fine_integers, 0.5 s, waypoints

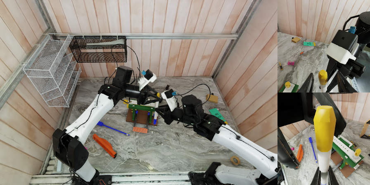R 269 -34 273, 54 73 -42, 70 -67 -25, 13. L 293 -24 344, -5 -96 -28, -96 -4 29, 41. Camera -123 71 887, 63 -2 -78, -2 -100 0
26905,-3403,27329,-21096,-7137,-11749,1273,29343,-2407,34382,15374,-11844,8260,4072

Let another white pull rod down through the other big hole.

26907,-3400,27336,-21093,-7137,-11753,0,29630,-2450,33723,15650,-11830,8320,4086
